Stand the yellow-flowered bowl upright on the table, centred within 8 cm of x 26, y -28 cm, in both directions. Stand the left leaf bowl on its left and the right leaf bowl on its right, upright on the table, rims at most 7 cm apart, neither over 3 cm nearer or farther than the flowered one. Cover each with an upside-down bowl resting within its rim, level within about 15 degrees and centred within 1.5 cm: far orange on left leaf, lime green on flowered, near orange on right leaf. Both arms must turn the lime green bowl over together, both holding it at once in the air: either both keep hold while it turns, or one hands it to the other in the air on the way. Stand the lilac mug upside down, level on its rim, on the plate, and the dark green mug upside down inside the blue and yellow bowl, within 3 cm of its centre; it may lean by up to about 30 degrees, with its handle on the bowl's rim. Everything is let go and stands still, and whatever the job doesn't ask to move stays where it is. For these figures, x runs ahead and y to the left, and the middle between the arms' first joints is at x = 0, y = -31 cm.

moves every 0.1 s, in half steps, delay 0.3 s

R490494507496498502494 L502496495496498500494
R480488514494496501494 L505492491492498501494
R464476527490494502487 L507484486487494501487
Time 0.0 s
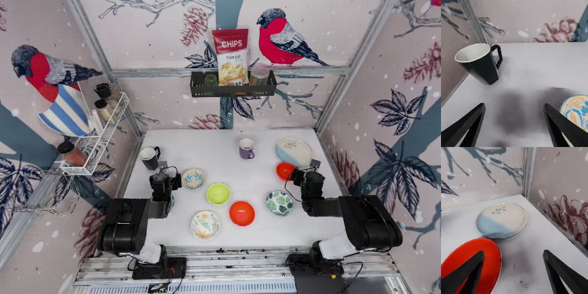C550 R606698373533534588594501465088 L429702377483543589599510514088

R450456540490492502487 L509468485487492501487
R442446546486494504487 L508462483483490501487
R441450544482494504487 L507468477478488501487
R456468529479498503487 L503482477478488501487
R456476524477498502487 L502490471474488501487
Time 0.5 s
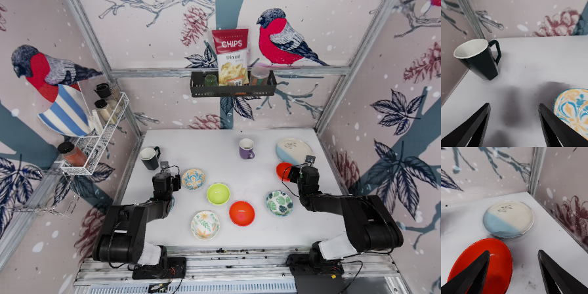C550 R600696378528539588595499470070 L431701374482549585598512513070

R452484526472498502487 L501490469472486502487
R450482529475496503487 L502480471475488503487
R445486534472496502488 L504474470477486502488
R441494531470494501493 L503478463475486503493
R440496532470494502500 L503482463473486503500
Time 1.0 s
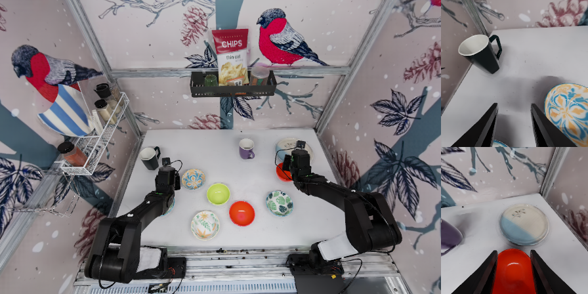C550 R588686387521548585597499477045 L433697370478561577598515516046

R438500532470492502500 L503484459471484504500
R433504532469492503500 L505486454468482506500
R438508528470492502500 L504490454469484505500
R434514528470490502500 L503502448463482506500
R432518529469490503500 L502516442457480506500
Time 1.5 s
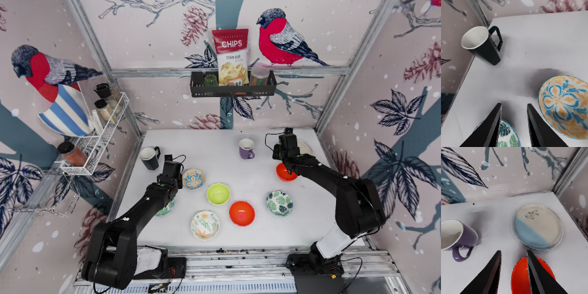C550 R577681397516560579598497482036 L436693366474571565597518518037

R441518524473492503500 L502516446459482507500
R439522525473490503500 L504522441458480508500
R439526521471490504500 L504526437456478509500
R447520519475492503500 L502522446464482508500
R449522514477492502500 L500522447467482509500
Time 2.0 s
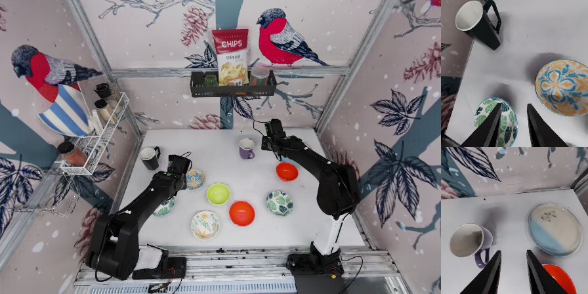C550 R564681407510571570599497489036 L440693359469583547595524520037

R456522504477492502500 L498516451468484508500
R458520508479494503500 L503514457470486507500
R470518502483496501500 L502508466478490505500
R475518498485496500500 L501506469480490505500
R476516495485496500500 L503504472482492504500
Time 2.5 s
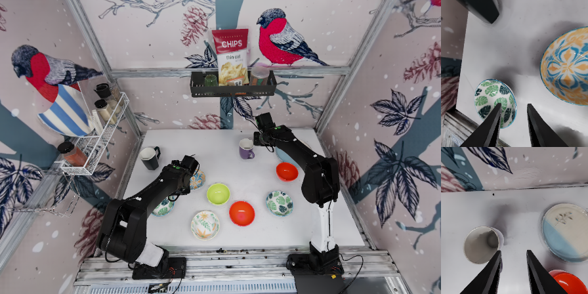C550 R556683413505578563600497495036 L442698351464589527593531522037

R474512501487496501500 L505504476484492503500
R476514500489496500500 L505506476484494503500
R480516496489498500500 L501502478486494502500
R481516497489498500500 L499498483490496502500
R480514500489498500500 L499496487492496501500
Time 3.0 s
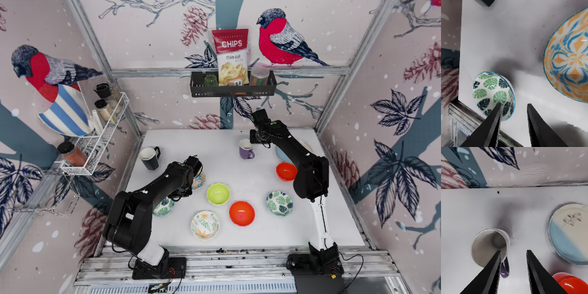C550 R551684416502582558600498498036 L443700347461591516591535523037

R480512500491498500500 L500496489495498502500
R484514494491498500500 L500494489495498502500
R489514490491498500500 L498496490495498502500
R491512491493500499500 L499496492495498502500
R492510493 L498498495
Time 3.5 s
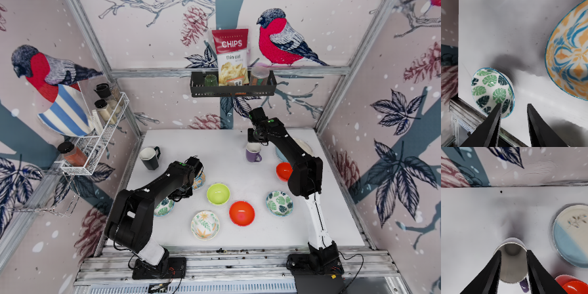C550 R548685418501583555600499499036 L444701346461591513591535524037

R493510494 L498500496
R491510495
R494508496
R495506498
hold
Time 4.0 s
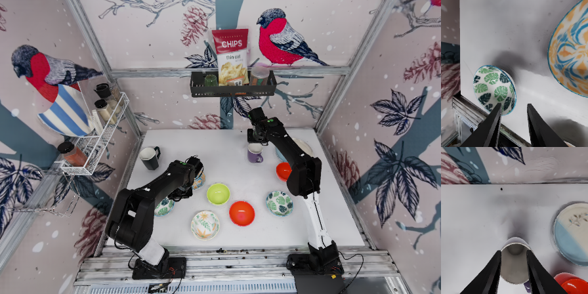C550 R548685418501584554600499500036 L443700345460591510590537524037

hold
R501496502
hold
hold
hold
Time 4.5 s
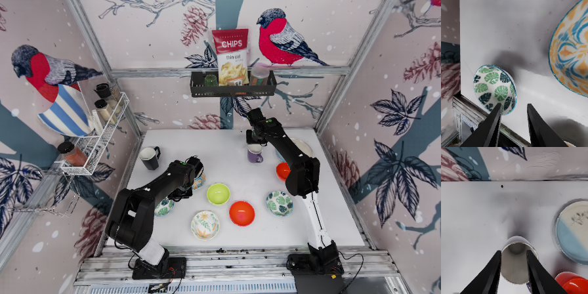C550 R547686417502585552600498500036 L443700345460591510590537523037

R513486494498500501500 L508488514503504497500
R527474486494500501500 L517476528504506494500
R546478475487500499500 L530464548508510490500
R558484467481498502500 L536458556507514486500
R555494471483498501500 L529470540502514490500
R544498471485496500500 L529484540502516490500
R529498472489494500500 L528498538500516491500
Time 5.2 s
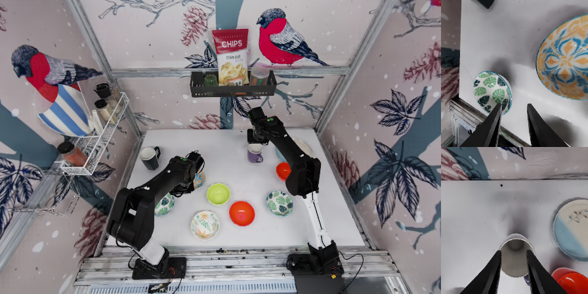C550 R549685415502587549600499499036 L447696351464592515592532524037

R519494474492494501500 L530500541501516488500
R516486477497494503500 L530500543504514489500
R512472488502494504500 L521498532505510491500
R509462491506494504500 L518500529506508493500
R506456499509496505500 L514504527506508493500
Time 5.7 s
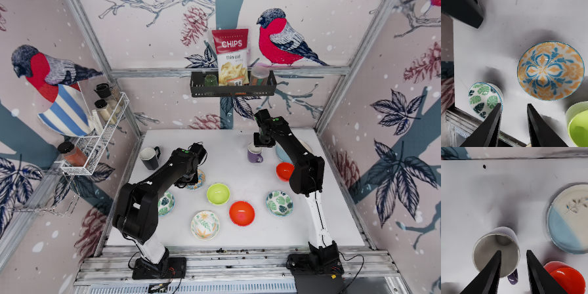C550 R557691412503592539600497498036 L452693359471594519595526517037

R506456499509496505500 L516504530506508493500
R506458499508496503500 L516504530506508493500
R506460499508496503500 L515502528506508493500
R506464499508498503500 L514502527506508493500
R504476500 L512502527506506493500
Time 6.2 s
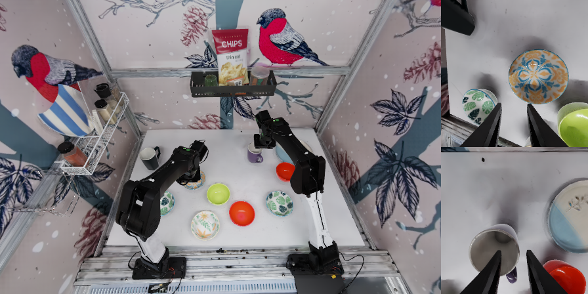C550 R557691411503593537600498499036 L455694363475594521596522514037

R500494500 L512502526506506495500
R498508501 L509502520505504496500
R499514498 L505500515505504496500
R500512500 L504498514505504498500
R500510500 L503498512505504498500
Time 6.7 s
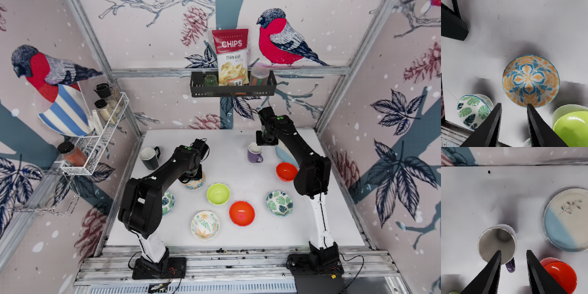C550 R558685411500591542600499500036 L457695366478595523597520512037

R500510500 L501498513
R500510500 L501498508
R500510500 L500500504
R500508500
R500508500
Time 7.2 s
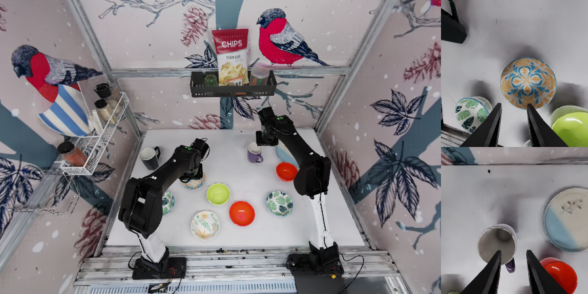C550 R558685411500591542600499500036 L458695367480595525598518510037

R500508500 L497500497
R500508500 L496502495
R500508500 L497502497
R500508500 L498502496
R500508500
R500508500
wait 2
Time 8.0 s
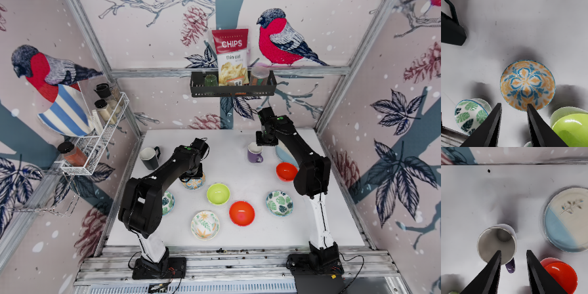C550 R558686411500591542600499500036 L458695368480595526598518510037

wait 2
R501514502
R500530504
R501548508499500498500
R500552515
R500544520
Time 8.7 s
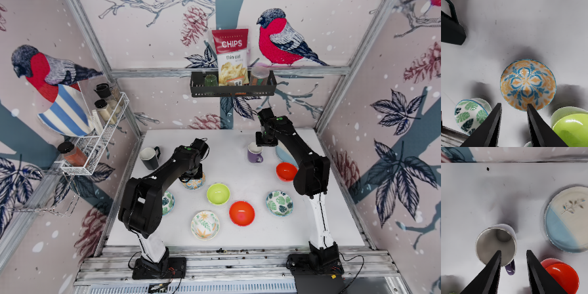C550 R558688411501592540600499500036 L458695368480595526598518510037

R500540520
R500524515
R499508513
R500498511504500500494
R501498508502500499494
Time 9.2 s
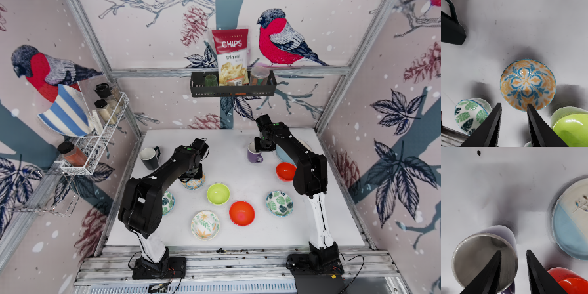C550 R558698411502592538600498500036 L458695368480595526598518510037

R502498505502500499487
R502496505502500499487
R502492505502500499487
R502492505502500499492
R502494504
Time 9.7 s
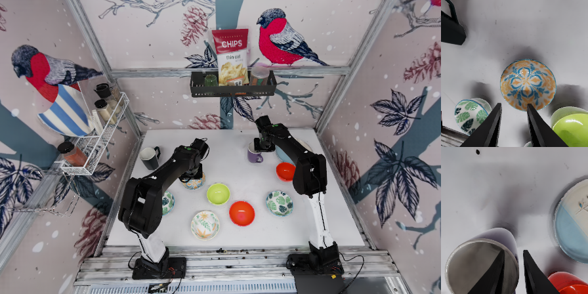C550 R558700412501592539600498500023 L458695368480595526598518510037

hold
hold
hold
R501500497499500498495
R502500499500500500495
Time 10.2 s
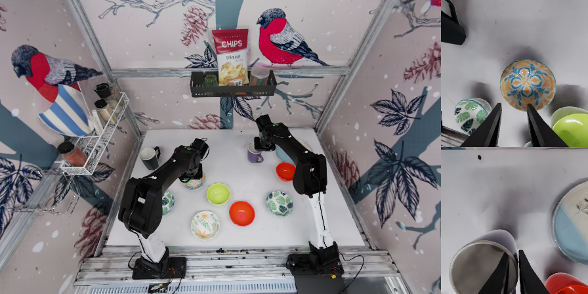C550 R558698413501592540600499500012 L458695368480595526598518510037

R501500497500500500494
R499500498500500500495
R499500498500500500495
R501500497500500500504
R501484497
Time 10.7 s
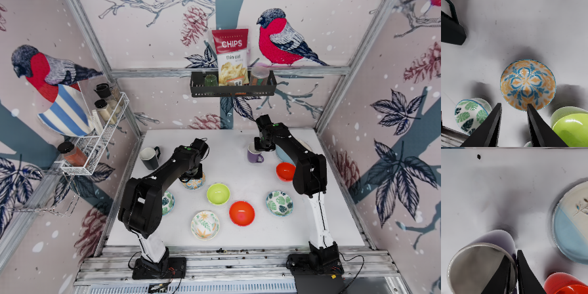C550 R558698413502592540600498500008 L458695368480595526598518510037

R501468497
R485448487
R468426482
R446422474506500504500
R424428462507500506500
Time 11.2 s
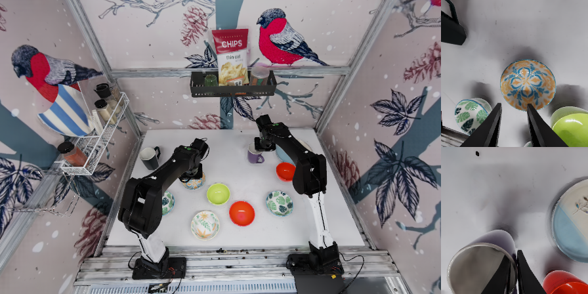C550 R559698412502593538600497500008 L458695368480595526598518510037

R416440455507502506500
R416444450508504507500
R423442456510506508500
R426442457513508509500
R452438471515510509500
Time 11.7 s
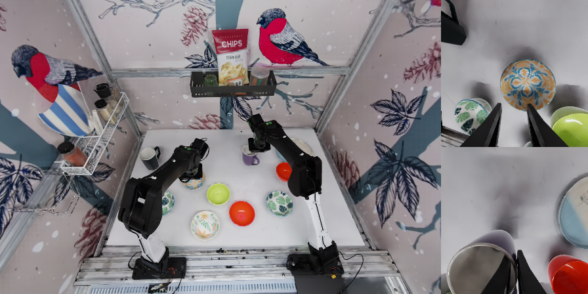C550 R548693405503594534600495504008 L458695368480595526598518510037

R451444469516510510500
R447450471518510510500
R446452472518508511500
R441466481519506513500
R447478489520506515500
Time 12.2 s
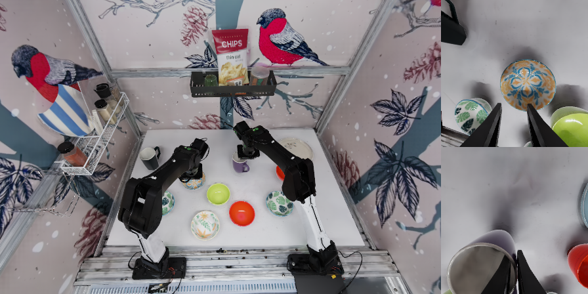C550 R536696396505595532600494504008 L458695368480595526598518510037

R465486500517508514500
R476494506515506513500
R480492509512504512500
R482492508511504510500
R480492509510504508529
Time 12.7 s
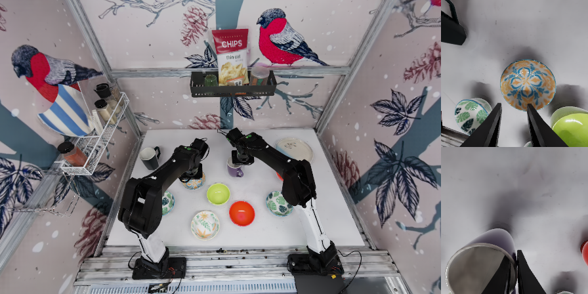C550 R530698390505594535600494502007 L458695368480595526598518510037

R480492509509504509529
R483490506508504507518
R488492503504502505500
R491492500
R497492497
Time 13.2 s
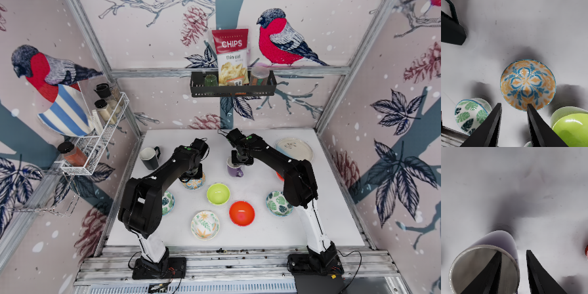C550 R528698391502592538600497501035 L458695368480595526598518510037

R499474494
R500454491
R519438474500502504500
R534422458497502508500
R537432459497502508500
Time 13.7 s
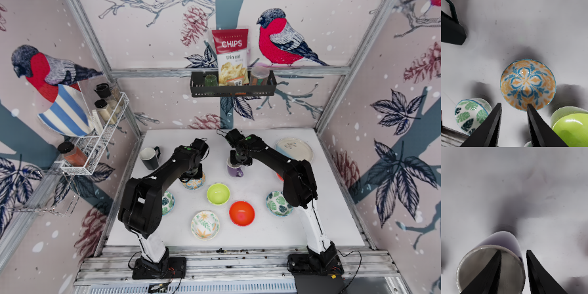C550 R527698391501592539600498500036 L458695368480595526598518510037

R547440453494502511500
R555460447489504514500
R566472437485504516500
R565468440487504519500
R561464440489504520500
